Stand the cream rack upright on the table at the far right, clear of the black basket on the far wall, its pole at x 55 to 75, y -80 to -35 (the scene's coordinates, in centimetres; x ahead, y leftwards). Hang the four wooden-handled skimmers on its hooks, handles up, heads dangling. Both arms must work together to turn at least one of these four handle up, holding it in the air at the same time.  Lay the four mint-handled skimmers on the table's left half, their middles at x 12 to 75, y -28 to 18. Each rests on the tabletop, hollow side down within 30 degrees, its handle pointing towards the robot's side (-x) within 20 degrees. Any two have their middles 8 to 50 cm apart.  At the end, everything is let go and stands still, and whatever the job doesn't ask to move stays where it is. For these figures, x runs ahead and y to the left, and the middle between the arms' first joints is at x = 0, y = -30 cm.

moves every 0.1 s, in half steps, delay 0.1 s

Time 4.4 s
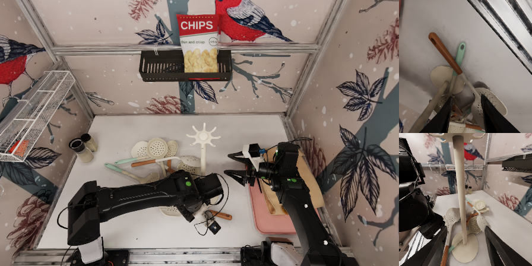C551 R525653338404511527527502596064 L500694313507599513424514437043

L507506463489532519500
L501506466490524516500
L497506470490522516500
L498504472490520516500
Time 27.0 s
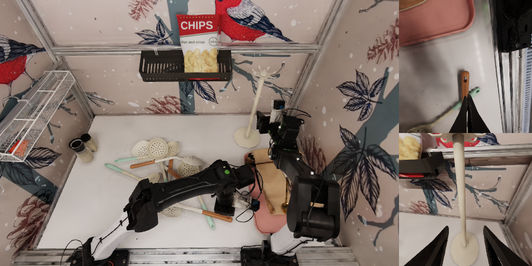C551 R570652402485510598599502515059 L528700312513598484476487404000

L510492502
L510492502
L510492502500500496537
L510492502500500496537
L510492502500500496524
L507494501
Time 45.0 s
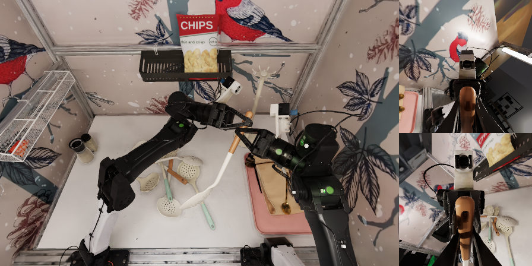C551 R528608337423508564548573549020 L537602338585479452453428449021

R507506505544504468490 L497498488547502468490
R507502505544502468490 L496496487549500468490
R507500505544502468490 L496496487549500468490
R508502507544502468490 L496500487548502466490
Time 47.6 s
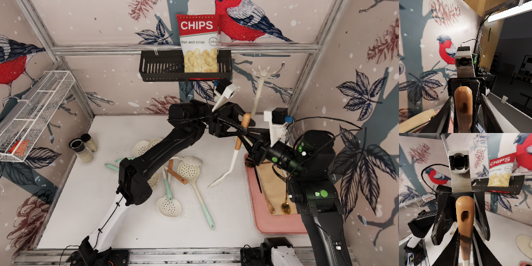C551 R530611339426504568566524571020 L537604335577479439436481426045

R498492496504496500490 L494488505
R512490483506498499490 L472492520
R526492472 L453498536
R536496474502502499490 L450496562495490494500
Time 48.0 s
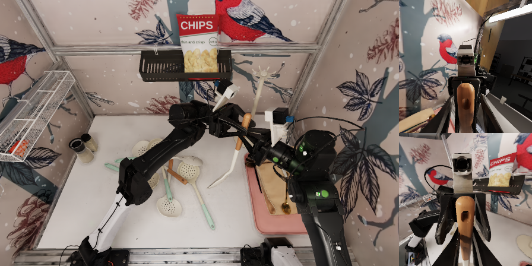C551 R532610338426503567566523571020 L535603335576479439435479427045

R541500478497504499490 L457500590496480491500
R531508485492502502490 L473510600488476493500
R519512511487506502490 L488514608485470492500
R513518540481512502490 L499516614484466490500
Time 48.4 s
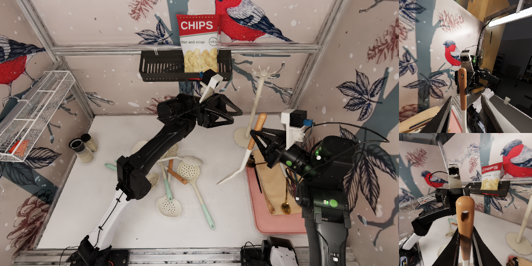C551 R540607337432501574572521566020 L528602346581476446442482421045

R513520563479518501490 L498508612485462492500
R520528579476526501490 L484486605494458487500
R525534584475534499490 L474478603498454487500
R526530576478534500490 L471472596503454488500
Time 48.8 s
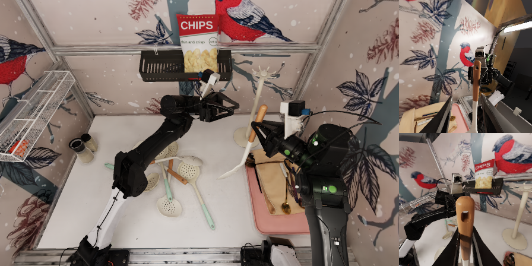C551 R542609348439508579578527557020 L530608362589474462455474415045

R525530575479536497490 L469482597503452492500
R526528572482538495490 L468494600505452496500
R523528567484536494490 L468502595504454498500
R523534567481536493490 L465508597504454500500
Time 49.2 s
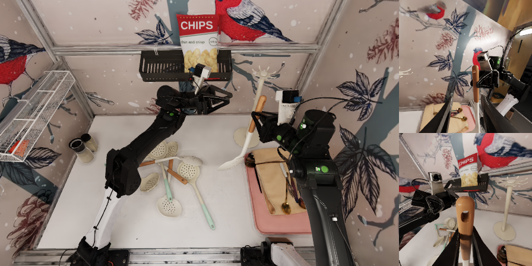C551 R545612360454517587587529540020 L526610374594474479472473408045

R524536568480538492490 L462516596506452504500
R521532561482536491490 L460514588507456505500
R519536558484536490490 L454516584511456508500
R520538555485538487490 L449518582511456510500
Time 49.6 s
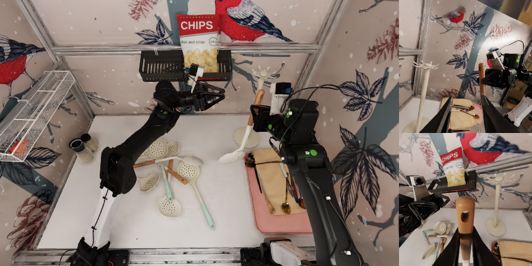C551 R547617371470526592593528523020 L523616387598479497491471405045

R518536551485534487490 L450518575512458512500
R515534550487536486490 L444524573511458514500
R515536546486536485490 L441528571513460518500
R511532541488534484490 L442528564513462518500
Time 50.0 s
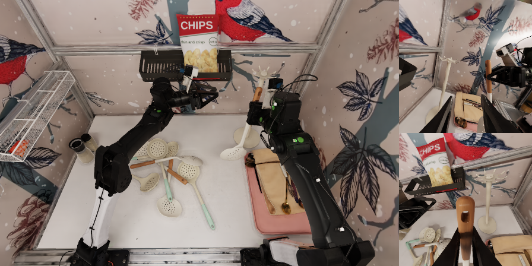C551 R548622379487533594597522506020 L517624397598489513510472404045

R509534538489536481490 L437530562515464522500
R510534535490536480490 L433536559514464524500
R508532530490534480490 L435534554514468524500
R509530529490536480490 L430538549513470527500
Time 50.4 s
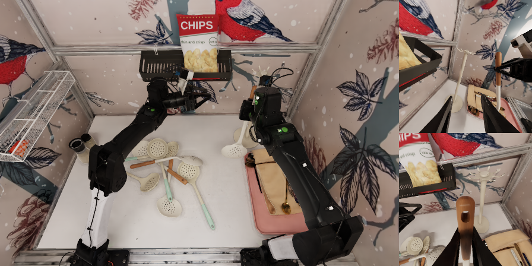C551 R548626386504537593599513490019 L510633405596501527527476407045

R509526529492538479490 L429540546514470529500
R508524525494536478490 L429540541512472530500
R518522527494536483490 L426540536513474531495
R528516531494536487490 L423540533512478534495
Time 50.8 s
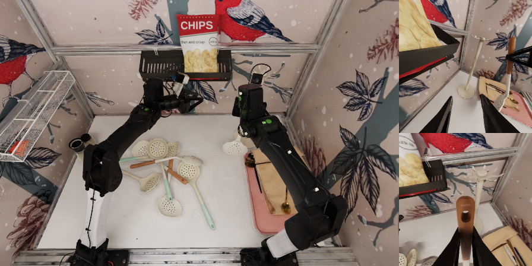C551 R548629392522538590597504475019 L501642410591515538540482410044

R534510533496534491490 L423540528511480532500
R534508533495532494490 L420542523510482535500
R537512531496530495490 L418548515508484536500
R534514530494528496490 L421544511510486535500
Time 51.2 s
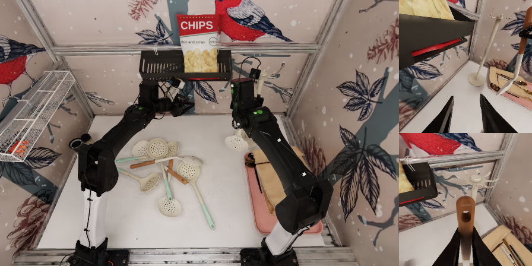C551 R551628399535537586592502461019 L491653413584530545550490414041

R528518516492522497490 L419542506509488538500
R520518504491514495490 L416542505509490538500
R513518494491508495490 L417540502508492539500
R510516493493506495490 L415542494505494538500
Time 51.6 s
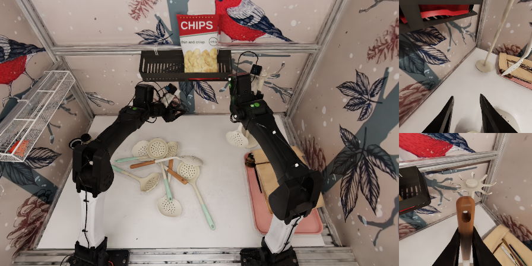C551 R553628401541537583589502455019 L481662412575545548554498416041

R508514494494504496490 L415544490503496539500
R507514497494504496490 L417544485503498539500
R505514497494504496490 L417540480501500539500
R504512498 L415540476501502539500
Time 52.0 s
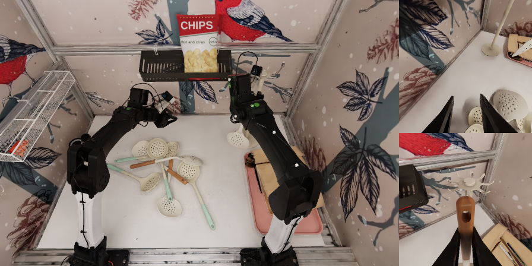C551 R554629401543538582588500453019 L470672409565560546554506416041

R502508499 L418538473500504538500
R500504500 L415538468498506537500
L416538465495508536500
L419534461495510536500
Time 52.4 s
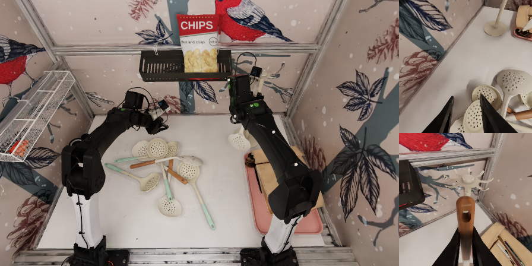C551 R554630400544539581588499452019 L460679404555573541550511414041

L420534454492512535500
L420532450490514534500
L424530448489514532500
L424528443489516532500
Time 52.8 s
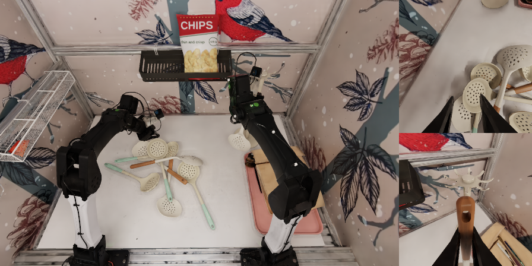C551 R554630400544539581588499452019 L449686396545583533542513410041

L423528437486518531500
L428524437485518529500
L428520433484520528500
L430518429482522527500
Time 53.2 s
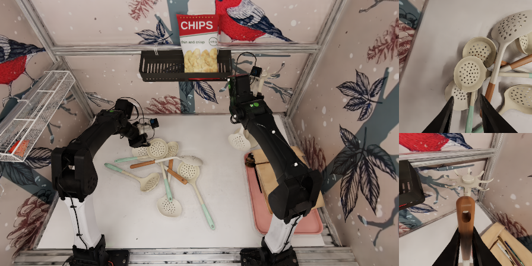C551 R554630400544539581588499452019 L441690388536590523533510406041

L436516431482520522500
L450508451488516517500
L456506455488514512500
L463502460490512511500
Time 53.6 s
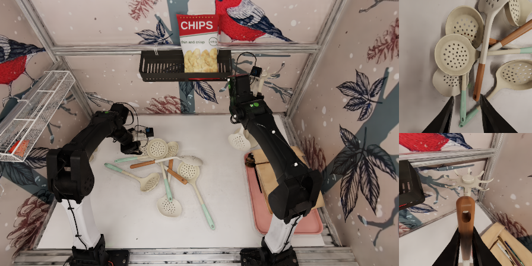C551 R554630400544539581588499452019 L433693379528595511523505403041

L463500460489512510500
L467500463491510509500
L469498468492508506500
L473498471492506506500
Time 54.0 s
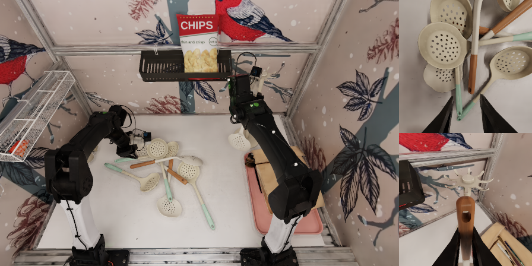C551 R554630400544539581588499452019 L430694374524597505517501401041

L475498476494504505500
L477498476494504505500
L475498476494504505500
L477496480495504503500
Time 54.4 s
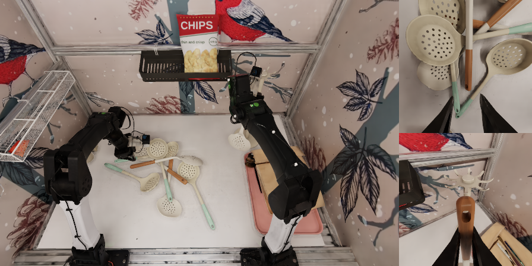C551 R554630400544539581588499452019 L428695372522597502514499401041

L481494485
L485494487
L486494489
L487494491
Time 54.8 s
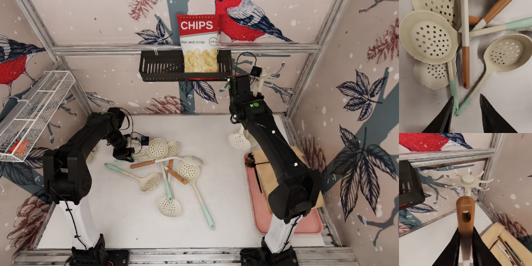C551 R554630400544539581588499452019 L427695371522598501512498401041

L487494491
L490496494
L494498496
hold
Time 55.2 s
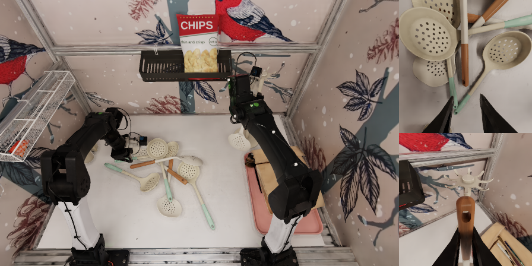C551 R554630400544539581588499452019 L426694370522598501513498401041

hold
hold
hold
R502492504 L497530504487500502500
R503480505498498496490 L495560507474502501500
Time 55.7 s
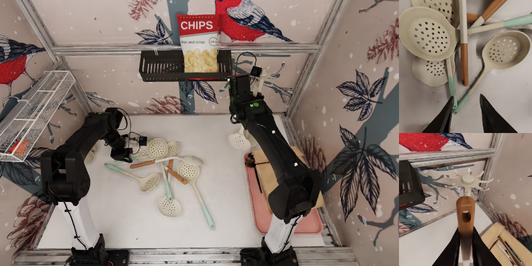C551 R554629401544539581588499452019 L426694370522598500512497401041

R503482505 L495564509472502502500
R506490504495500494490 L495586509468504502500
R509502505492500493490 L497592499466504503500
R509508505490500494490 L499572503474504501500
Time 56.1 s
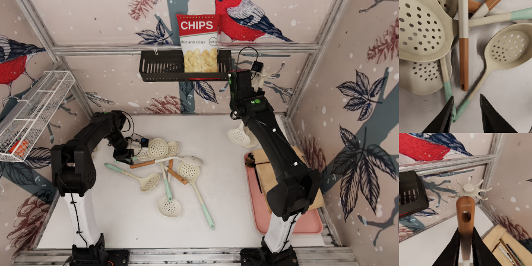C551 R554625402544536582588501452019 L425704371521597486511484402041

R512512507490502494490 L505574496480504501500
R512514507490502494490 L510570489489502501500
R511512504493502495490 L511560490493502499500
R511516504493502495490 L510550493494502501500
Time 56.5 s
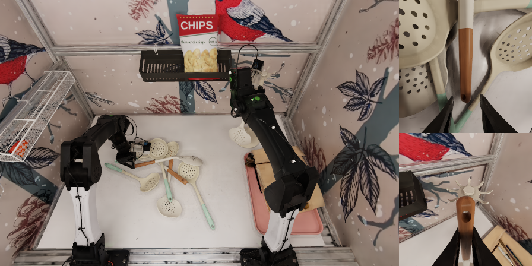C551 R555625404545537581587500451019 L425711370520596480511478403041

R512516506493502495490 L506532504
R511518510493502495490 L506528504
R512518512493504495490 L507528501
R512516512497502495490 L506528499
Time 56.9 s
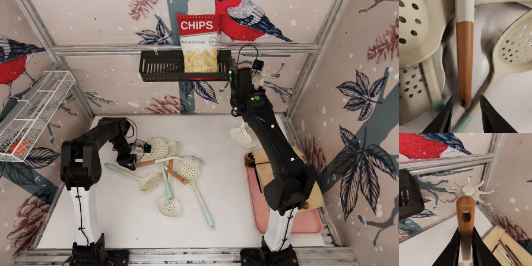C551 R556627406546538580587499450019 L425713370520596481511478403041

R512512512501502493490 L506528499
R515510513505502493490 L506526499
R513514514507500492490 L506518499
R513510514511500490490 L505506502
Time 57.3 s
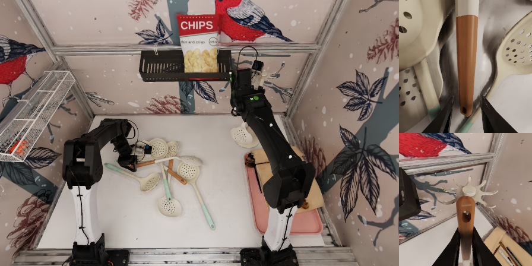C551 R558630408548536580586498450019 L425716370520595478510475404041

R514500511515500490490 L502500504
R513486505516498492490 L500498504
R513488500510498493490
R515492499506500495490
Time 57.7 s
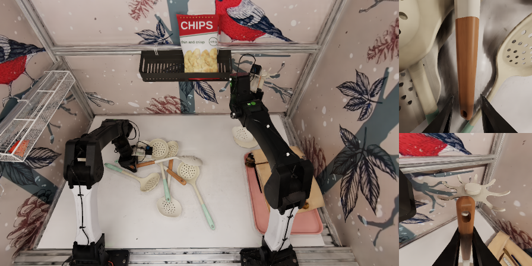C551 R559632411549530582586498449019 L426716370520595477510475404041

R513494498505500496490
R509494496
R505494493
R505494493
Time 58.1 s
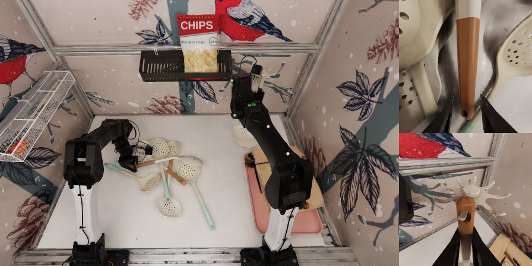C551 R559632412549528582586498449019 L426716370520596478510476403041

R506494490
R505496491
R506494490
R505494491
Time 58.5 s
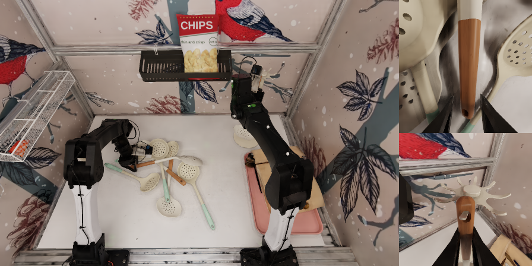C551 R560632412549527583586498449019 L426716370520596478510476403041

R505494493
R502494495
R500496496
R499496498
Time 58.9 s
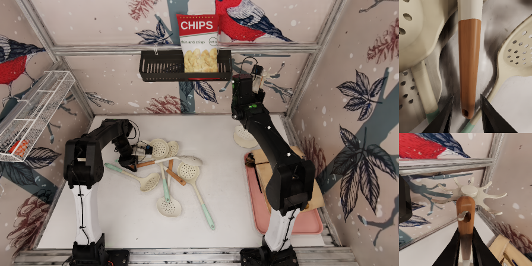C551 R560632411550527582586497449019 L426716370520596478510476403041

hold
hold
hold
R499500498500500500514 L502500499500500500460
R497500499500500500511 L500500500500500500460
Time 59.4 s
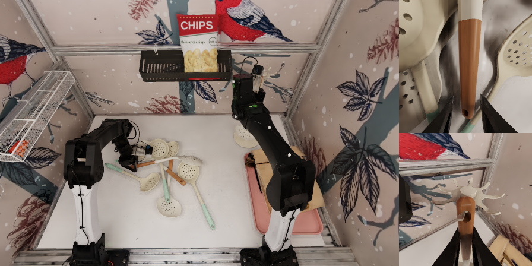C551 R560631411550527582586497449020 L426716370520596478510476403021

R498500501500500500510 L499500498500500500480
L499500498499500498479
R501504502 L501500497499500498479
R499504503
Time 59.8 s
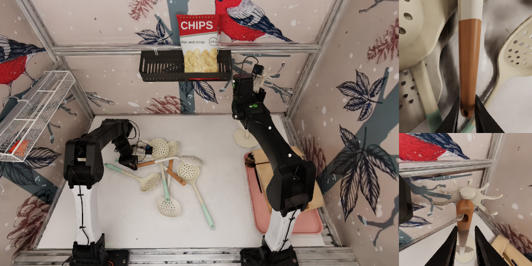C551 R560631411550527583586497449030 L426716370520596478510476403021

R505504497500488500500
R512506492500474500500
R519504489500464500500
R522492494503458501500
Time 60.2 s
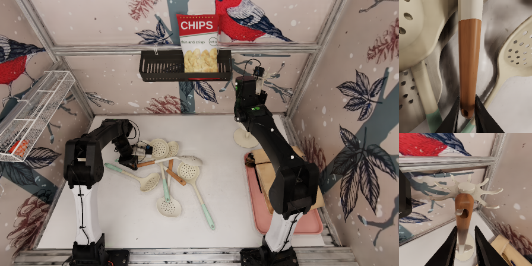C551 R563633409544529585590496456030 L426716370520596478510476403021

R514486502505454502500
R506490508505452502500
R499496512504450500500
R495498513504448500500
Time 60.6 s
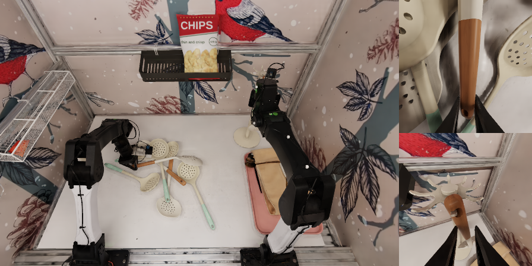C551 R569632408527529592596498472030 L426716370520596478510476403021

R495498513504448500500
R495498513504446500500
R494498514504446500500
R494498514504446500500
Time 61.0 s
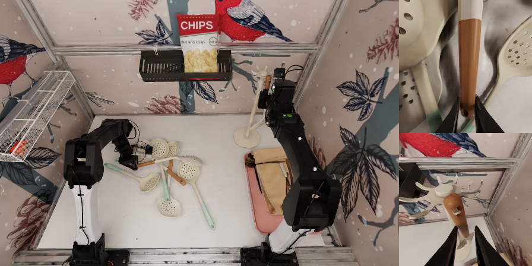C551 R573632409508529595600499492030 L426716370520596478510476403021

R485498514504458500500
R482498518504460500500
R483498524504462500500
R488502526502462499500
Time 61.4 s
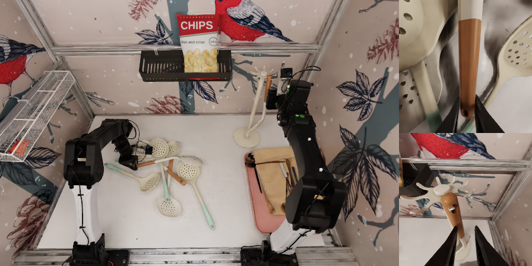C551 R574630409492527596600499509030 L426716370520596478510476403021

R493512528500464500500
R497518526497462499500
R492520524496464502500
R487520520496470502500
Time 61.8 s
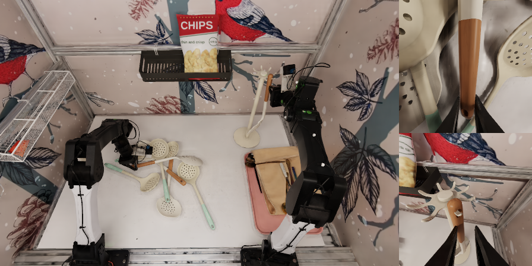C551 R576629412479526594597498522030 L426716370520595478510476404021

R484522512496478502500
R483522510496486502500
R487522511496490502500
R490522511495492503500
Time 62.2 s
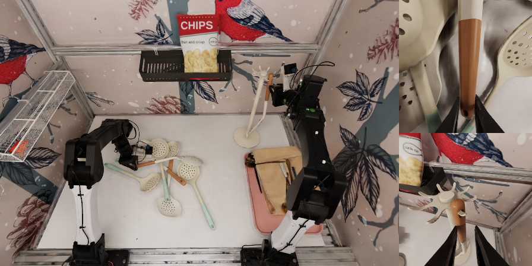C551 R575629412474525593596499528030 L426716370520595478510476404021

R494524512494492501500
R494520512496494500500
R496516506
R496508502
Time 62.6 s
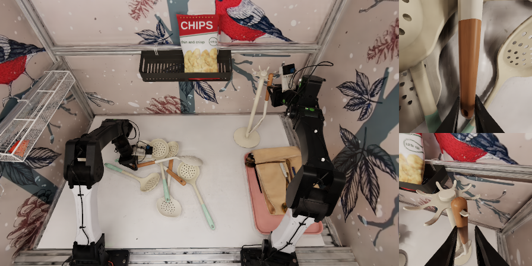C551 R574631414471526592595499531030 L426716370520595478510476404021

R500502500
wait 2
R508500485 L500470500504500500490
R515502471 L500440500507500501490
R511502468 L500432500507500501490
R518494454501502502508 L499404503511500499490
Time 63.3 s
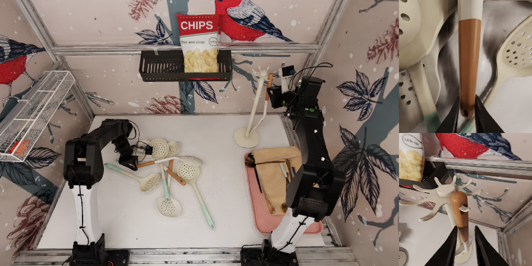C551 R575633413470528591595500531030 L426716369520595477510474404021

R518476440504500500508 L499384512517500498490
R512468443506500499500 L498390514520500499490
R512468432509496496500 L514388506518494496490
R507476423509494496500 L526390499514486493490
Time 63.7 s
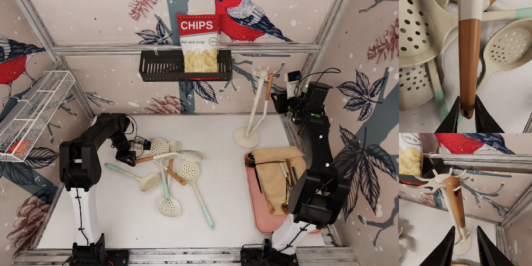C551 R579633406471528591595501530038 L426704370521596481510479403021

R505488429507492497500 L528404498513484494490
R479482434516484488500 L549416492510474489490
R449478440524474480500 L573428485506464486490
R446482453522476481500 L566444486506466484490
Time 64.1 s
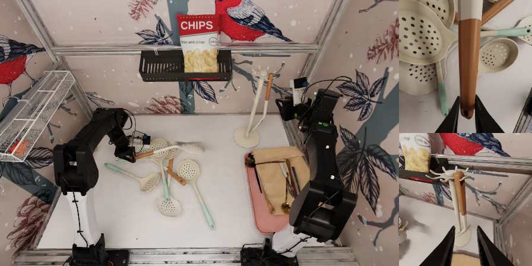C551 R579634396467528590594497535038 L431695368526595484519479404021

R440476454527474478500 L572450483503462483490
R434474450533470475500 L575450486502458481490
R439480452530474479500 L567452492503462483490
R438476450532472478500 L576446492503462479490
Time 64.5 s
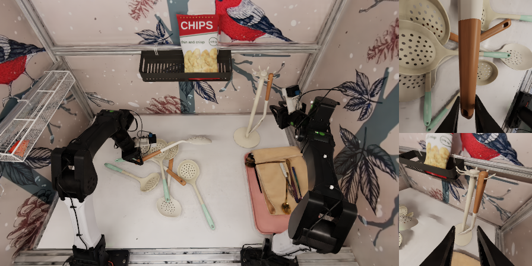C551 R571635390458523588588486546038 L442692362534593484532473409021

R437476448533472477500 L580442490500460478490
R443482450530474479500 L571446490501464479490
R442486444532474478505 L576442488499464479490
R441488442533474477505 L582440485496464478490
